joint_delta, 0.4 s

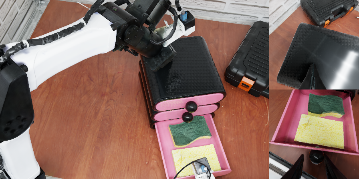R joints 96 68 20 -29 39 60, 92 -120 34, 61 23 -76, 47 -88 11, 45. L joints -33 102 89 -41 12 16, 368 14 201, 36 -50 -79, -81 -59 1, 0. Camera -101 24 766, 53 9 -84, 18 -98 1

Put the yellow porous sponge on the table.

R507429531395488468501 L499502495491491498500
